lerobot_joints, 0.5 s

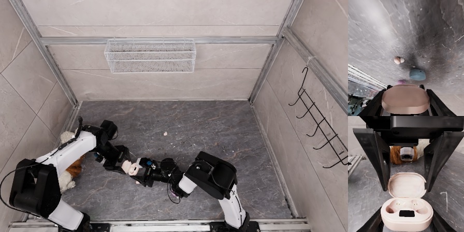R joints 54 117 37 69 -21 -3, 231 113 86, 25 95 -17, 97 -26 -1, 59. L joints -15 91 64 -63 27 -91, 243 156 107, -13 -44 -89, 97 -25 -1, 59. Camera -122 -53 891, 64 -1 -77, -1 -100 0
{"right_j1.pos": 54.0, "right_j2.pos": 117.3, "right_j3.pos": 37.3, "right_j4.pos": 69.1, "right_j5.pos": -21.1, "right_j6.pos": -3.4, "right_grip.pos": 63, "left_j1.pos": -15.3, "left_j2.pos": 91.3, "left_j3.pos": 64.3, "left_j4.pos": -63.5, "left_j5.pos": 27.4, "left_j6.pos": -91.4, "left_grip.pos": 63}

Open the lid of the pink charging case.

{"right_j1.pos": 52.9, "right_j2.pos": 113.3, "right_j3.pos": 33.4, "right_j4.pos": 68.8, "right_j5.pos": -22.2, "right_j6.pos": -3.7, "right_grip.pos": 81, "left_j1.pos": -15.3, "left_j2.pos": 91.1, "left_j3.pos": 64.1, "left_j4.pos": -63.4, "left_j5.pos": 27.4, "left_j6.pos": -91.5, "left_grip.pos": 60}
